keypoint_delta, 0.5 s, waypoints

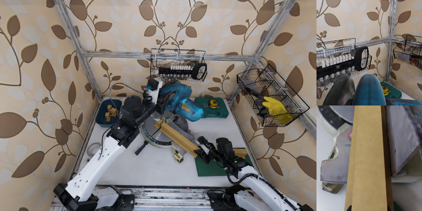R 247 794 335, -58 63 52, 66 0 75, 30. L 42 408 425, 67 -9 74, 74 0 -67, 30. Camera 909, 1 76 65, 100 -2 0

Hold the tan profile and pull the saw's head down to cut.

R500500500514500515486500485 L528458532490547507504547493
